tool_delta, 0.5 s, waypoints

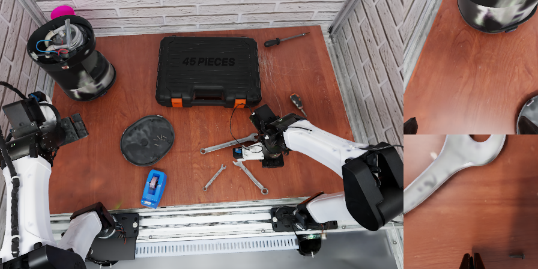R 221 830 223, 3 100 -5, -3 5 100, 4. L -396 691 275, -20 83 52, 93 -1 38, 94. Camera 856, 1 94 35, 100 -1 0

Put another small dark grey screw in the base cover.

R662546449491526512496 L500500500
